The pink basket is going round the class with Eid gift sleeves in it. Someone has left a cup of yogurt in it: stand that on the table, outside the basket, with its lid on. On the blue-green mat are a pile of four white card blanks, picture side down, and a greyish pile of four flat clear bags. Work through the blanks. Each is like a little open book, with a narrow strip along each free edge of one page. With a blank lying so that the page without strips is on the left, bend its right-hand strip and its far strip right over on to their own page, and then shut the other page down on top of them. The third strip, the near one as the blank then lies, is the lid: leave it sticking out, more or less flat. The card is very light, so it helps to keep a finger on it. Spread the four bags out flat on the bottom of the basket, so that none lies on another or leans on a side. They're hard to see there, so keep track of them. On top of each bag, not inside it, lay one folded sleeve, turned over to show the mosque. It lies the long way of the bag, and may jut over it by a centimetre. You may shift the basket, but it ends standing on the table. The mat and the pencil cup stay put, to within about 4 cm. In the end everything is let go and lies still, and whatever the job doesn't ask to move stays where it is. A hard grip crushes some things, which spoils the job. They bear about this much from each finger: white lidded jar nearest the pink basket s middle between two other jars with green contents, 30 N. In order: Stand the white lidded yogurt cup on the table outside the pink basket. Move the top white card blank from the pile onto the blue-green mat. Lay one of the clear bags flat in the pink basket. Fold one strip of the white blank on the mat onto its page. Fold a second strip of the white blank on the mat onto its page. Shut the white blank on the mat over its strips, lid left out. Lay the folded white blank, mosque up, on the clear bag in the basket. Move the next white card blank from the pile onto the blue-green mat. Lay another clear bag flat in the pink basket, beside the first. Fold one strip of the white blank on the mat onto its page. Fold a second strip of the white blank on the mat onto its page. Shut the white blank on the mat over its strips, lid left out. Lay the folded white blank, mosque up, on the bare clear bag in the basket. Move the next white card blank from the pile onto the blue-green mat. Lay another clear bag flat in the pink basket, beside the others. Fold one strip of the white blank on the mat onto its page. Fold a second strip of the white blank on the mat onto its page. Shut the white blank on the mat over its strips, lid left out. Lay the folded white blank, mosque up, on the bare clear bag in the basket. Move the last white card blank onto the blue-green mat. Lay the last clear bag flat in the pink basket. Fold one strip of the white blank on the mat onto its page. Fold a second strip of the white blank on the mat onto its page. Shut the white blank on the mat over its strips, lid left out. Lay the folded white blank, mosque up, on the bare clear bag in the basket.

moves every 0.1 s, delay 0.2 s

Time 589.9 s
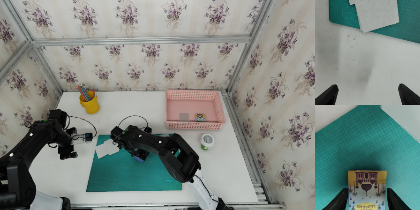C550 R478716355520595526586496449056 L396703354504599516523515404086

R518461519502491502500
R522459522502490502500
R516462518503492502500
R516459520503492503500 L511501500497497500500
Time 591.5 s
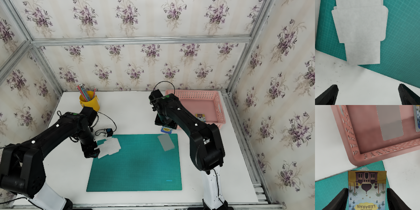C550 R512697383514596524595493470056 L419706354500600501544501410086

R519477539508488505500 L507519509499497500500
R514480533508490504500 L507518510
R516487533506490503500 L505513507
R517492533505489502500 L503509504
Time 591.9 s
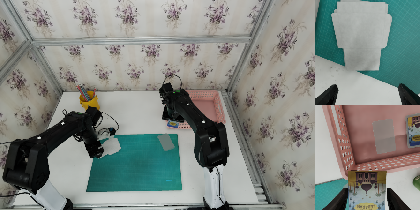C550 R521693390510596527597497476056 L421709355500600499550499413086

R517491537505488502500 L502507502
R515490532505491502500 L502507501
R513488529505491502500 L502507501
R509487524505491502500 L502506501
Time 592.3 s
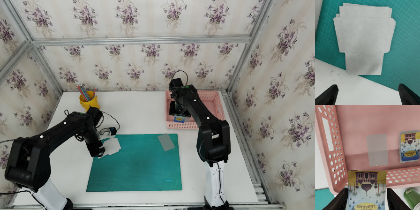C550 R529694398507596528599498483056 L421710356500600500550500414086

R507488522505492502500 L501504500
R506489520504493502500
R506490518504494502500
R504490516504495501500
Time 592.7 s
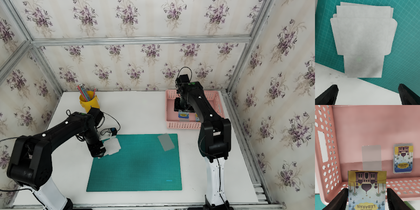C550 R534694404505595529599498489056 L422712356500600499550499413086

R502490514504495501500
R501489514504496501500
R501489515505496502500
R503489514504497502500
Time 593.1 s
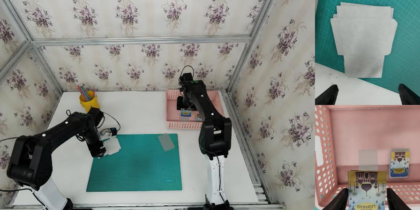C550 R537694406504596529600498492056 L422712356500600499550499413086

R501489512504497502500
R499489511505498502500
R496490509504498501500
R495490508504498501500
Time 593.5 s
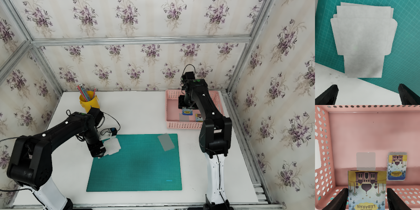C550 R539694408503596529600498494056 L422712356500600499550499413086

R495489508504498501500
R495489508505498502500
R496490507504499502500
R498493506503499501500
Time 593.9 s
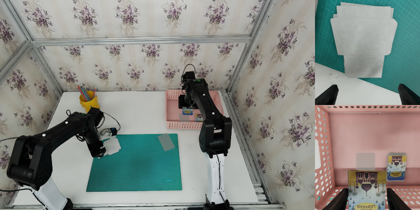C550 R539693409503595530600498494056 L422712356500600499550499413086

R498494505503500501500
R499497503
hold
hold
